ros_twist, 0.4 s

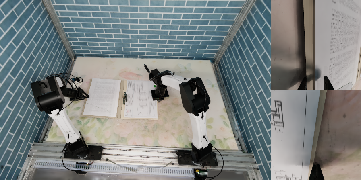R 353 -113 13, -1 -1 -100, 17 -98 1, 0. L 350 372 26, 27 -57 -78, 1 -80 59, 26. Camera -181 3 906, 56 4 -82, 5 -100 -1

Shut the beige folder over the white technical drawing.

right_twist: {linear: {x: -0.003, y: -0.004, z: 0.000}, angular: {x: 0.00, y: 0.00, z: 0.00}}
right_gripper: {position: 0.000}
left_twist: {linear: {x: 0.000, y: -0.004, z: -0.001}, angular: {x: 0.01, y: 0.00, z: 0.00}}
left_gripper: {position: 0.026}
